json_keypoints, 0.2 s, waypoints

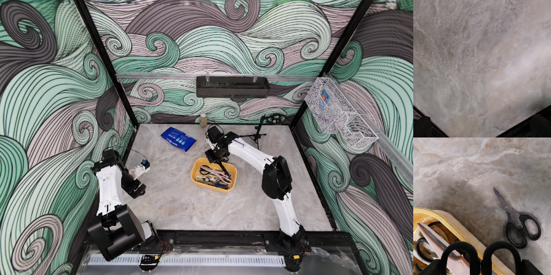R 399 14 105, 31 15 -94, 48 -88 2, 70. L 202 390 138, 14 -10 -99, -60 -80 -1, 88. Camera -124 65 893, 64 0 -77, 1 -100 1
{"right": {"points": [361.9, -3.6, 218.1, 377.2, 53.7, 104.5, 420.4, -25.7, 106.2]}, "left": {"points": [185.4, 401.8, 256.2, 169.5, 346.8, 137.6, 234.7, 433.4, 138.3]}}

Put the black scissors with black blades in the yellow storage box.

{"right": {"points": [331.6, 20.6, 236.3, 351.7, 68.3, 125.2, 382.6, 28.9, 125.1]}, "left": {"points": [185.5, 401.5, 255.8, 169.5, 346.3, 137.2, 234.9, 433.5, 137.8]}}
